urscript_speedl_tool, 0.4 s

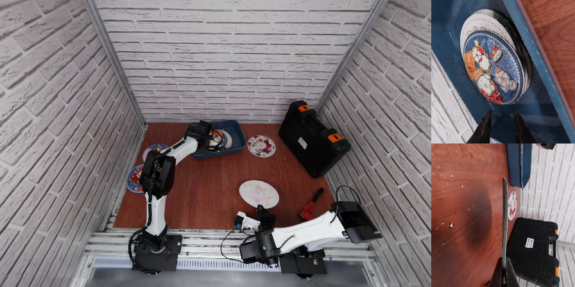R 195 743 247, 3 40 91, 5 -91 40, 2. L -40 778 620, 18 80 57, -30 60 -74, 26. Camera 886, 1 78 63, 100 -1 0

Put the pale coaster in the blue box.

speedl(in_tool([-0.006, 0.007, 0.008, 0.02, -0.03, 0.01]), a=5) # right
rq_move(255) # right
speedl(in_tool([0.000, 0.001, 0.001, 0.00, 0.00, 0.01]), a=5) # left
rq_move(184) # left
